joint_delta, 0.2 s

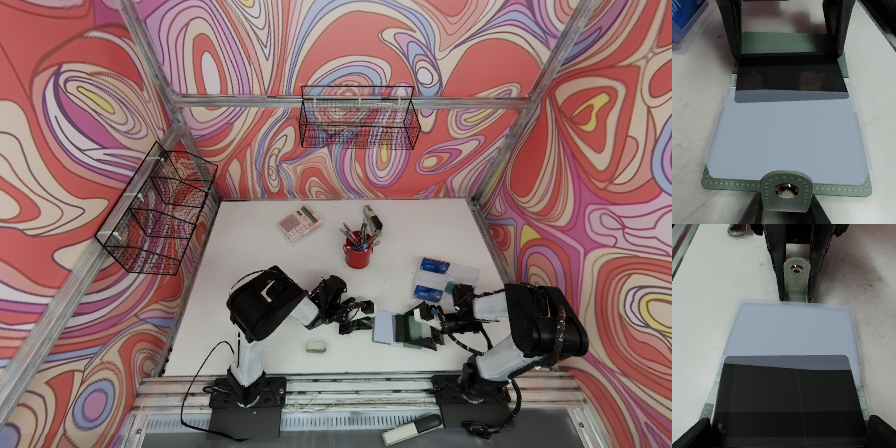R joints -5 91 19 -21 -61 -93, 165 -169 21, 6 88 -48, 100 -7 0, 84. L joints -45 111 35 32 43 33, 184 -40 13, -10 -85 -51, -99 11 2, 21. Camera -124 74 888, 63 -1 -77, -2 -100 1

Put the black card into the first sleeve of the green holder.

R503501498516493516495 L500500500500500500493
